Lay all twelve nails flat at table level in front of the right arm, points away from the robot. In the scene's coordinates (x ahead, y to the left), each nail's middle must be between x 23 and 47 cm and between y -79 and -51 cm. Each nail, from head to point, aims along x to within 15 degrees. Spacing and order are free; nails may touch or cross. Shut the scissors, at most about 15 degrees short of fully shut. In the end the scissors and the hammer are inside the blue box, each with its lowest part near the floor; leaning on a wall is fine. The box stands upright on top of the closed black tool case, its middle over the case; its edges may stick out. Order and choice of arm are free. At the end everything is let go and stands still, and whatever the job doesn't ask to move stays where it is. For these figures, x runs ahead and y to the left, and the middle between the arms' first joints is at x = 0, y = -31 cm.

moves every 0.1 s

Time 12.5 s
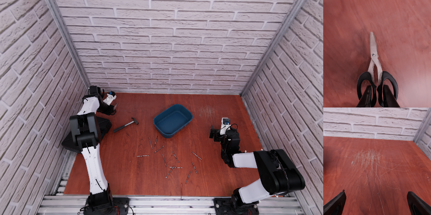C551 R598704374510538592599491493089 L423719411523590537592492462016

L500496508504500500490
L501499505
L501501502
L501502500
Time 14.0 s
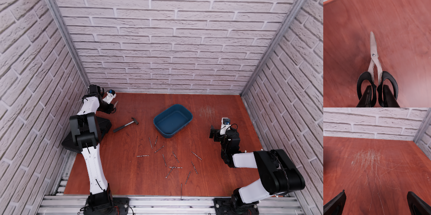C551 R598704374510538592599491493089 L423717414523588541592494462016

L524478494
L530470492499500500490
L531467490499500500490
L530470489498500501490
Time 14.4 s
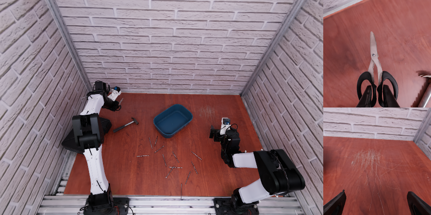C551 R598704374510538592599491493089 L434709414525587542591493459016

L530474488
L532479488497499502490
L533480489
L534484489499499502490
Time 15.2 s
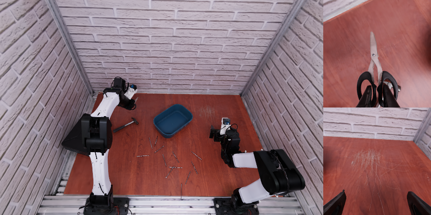C551 R598704374510538592599491493089 L461701408527588538589492455016

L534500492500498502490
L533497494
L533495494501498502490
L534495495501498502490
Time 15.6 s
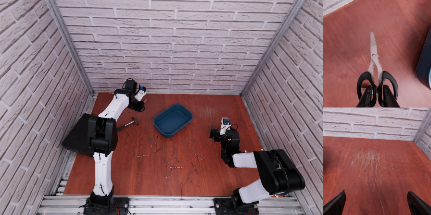C551 R598704374510538592599491493089 L474701406528589537588492453016

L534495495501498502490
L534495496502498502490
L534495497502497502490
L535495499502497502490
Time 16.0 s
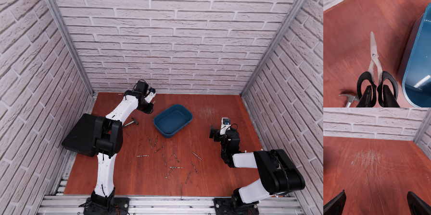C551 R598704374510538592599491493089 L488700403529589536587492451016

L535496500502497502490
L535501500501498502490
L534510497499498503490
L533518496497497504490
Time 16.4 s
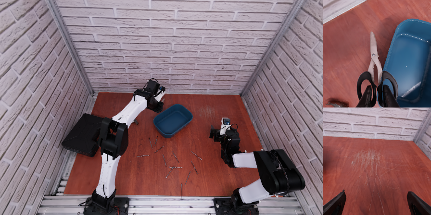C551 R598704374510538592599491493089 L501695402532586540586492449016

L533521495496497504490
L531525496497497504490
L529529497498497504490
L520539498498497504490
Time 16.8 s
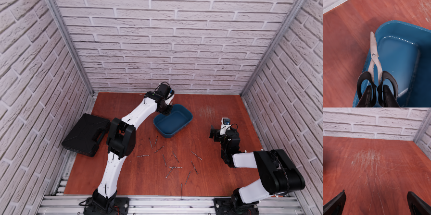C551 R598704374510538592599491493089 L515700398532587537585491448016

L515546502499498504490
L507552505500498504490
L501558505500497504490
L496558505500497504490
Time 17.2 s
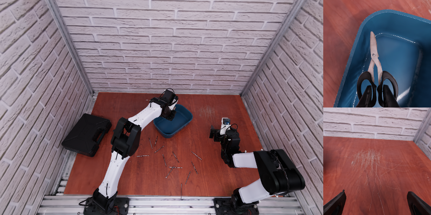C551 R598704374510538592599491493089 L520711397531588536584491447016

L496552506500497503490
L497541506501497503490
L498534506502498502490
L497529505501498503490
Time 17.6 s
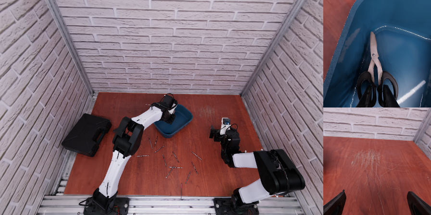C551 R598704374510538592599491493089 L520719398531588537585492448016

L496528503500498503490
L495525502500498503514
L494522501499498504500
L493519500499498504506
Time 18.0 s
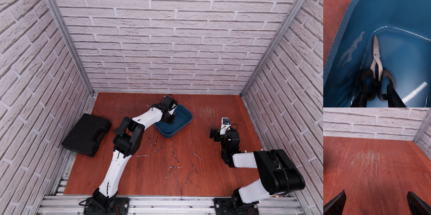C551 R598704374510538592599491493089 L521721399532587538585492448027

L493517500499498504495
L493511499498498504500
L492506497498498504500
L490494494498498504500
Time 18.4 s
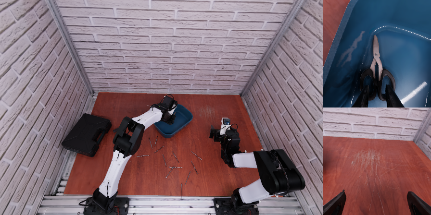C551 R598704374510538592599491493089 L520721398532587537585492448024

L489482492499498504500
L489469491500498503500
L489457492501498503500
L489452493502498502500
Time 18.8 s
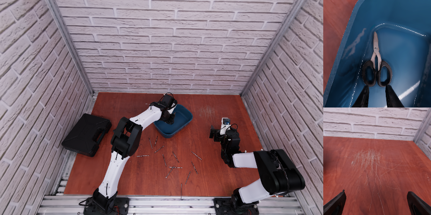C551 R598704374510538592599491493089 L519714396531588536585491448024

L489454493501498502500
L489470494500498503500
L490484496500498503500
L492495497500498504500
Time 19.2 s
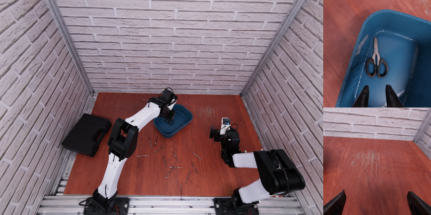C551 R598704374510538592599491493089 L518705395531588537585491448024

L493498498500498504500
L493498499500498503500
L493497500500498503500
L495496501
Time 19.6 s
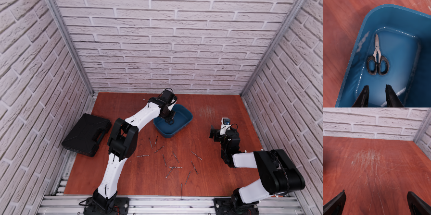C551 R598704374510538592599491493089 L517706394529589536585492448024

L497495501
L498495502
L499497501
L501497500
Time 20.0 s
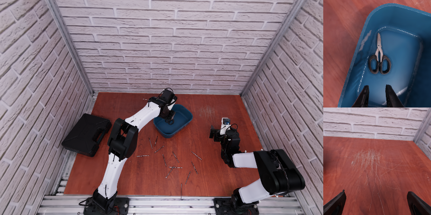C551 R598704374510538592599491493089 L516705394527589536586494449024

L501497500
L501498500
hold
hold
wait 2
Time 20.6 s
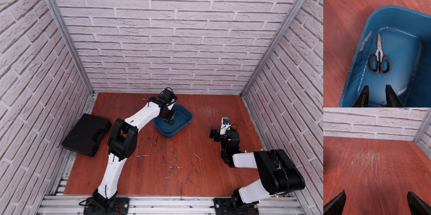C551 R598704374510538592599491493089 L516705394528589537586494449024

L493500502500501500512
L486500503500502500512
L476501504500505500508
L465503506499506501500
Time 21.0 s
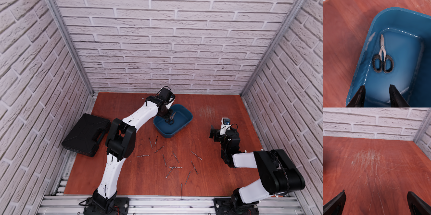C551 R598704374510538592599491493089 L514703395528588537586495449035

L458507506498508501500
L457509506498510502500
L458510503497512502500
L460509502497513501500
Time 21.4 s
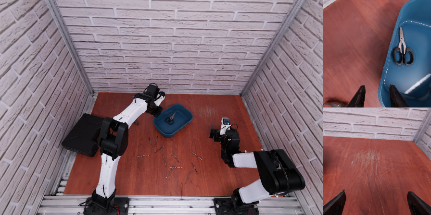C551 R598704374510538592599491493089 L499702399528589536584496446035

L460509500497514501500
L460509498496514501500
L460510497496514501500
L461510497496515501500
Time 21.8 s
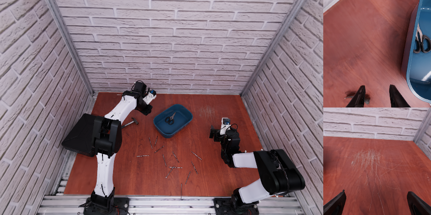C551 R598704374510538592599491493089 L483703402530590533579496438035

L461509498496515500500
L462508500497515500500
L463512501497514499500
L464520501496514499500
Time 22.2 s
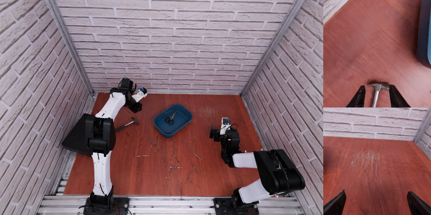C551 R598704374510538592599491493089 L468699405532589532573499432035

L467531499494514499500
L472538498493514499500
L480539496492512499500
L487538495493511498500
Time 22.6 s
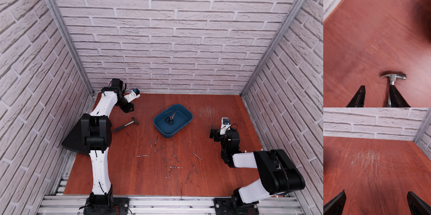C551 R598704374510538592599491493089 L458703406533590529568499427035

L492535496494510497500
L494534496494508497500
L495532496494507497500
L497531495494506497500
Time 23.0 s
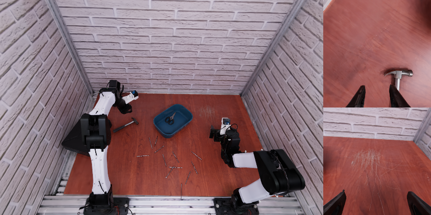C551 R598704374510538592599491493089 L455707407534590526563499423035

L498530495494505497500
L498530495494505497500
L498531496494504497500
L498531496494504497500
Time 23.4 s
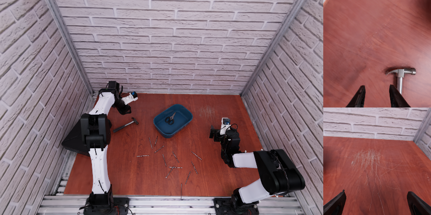C551 R598704374510538592599491493089 L453709407534591525561499421035

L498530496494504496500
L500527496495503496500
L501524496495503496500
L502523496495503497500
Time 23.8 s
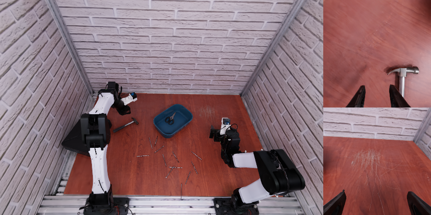C551 R598704374510538592599491493089 L452710407535591524561498420035

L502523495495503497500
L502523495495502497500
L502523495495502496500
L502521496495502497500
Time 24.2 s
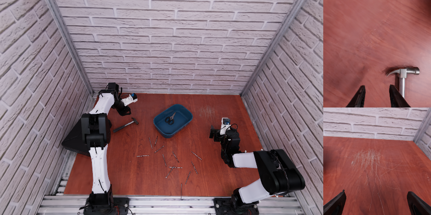C551 R598704374510538592599491493089 L453713407536590522559496420035

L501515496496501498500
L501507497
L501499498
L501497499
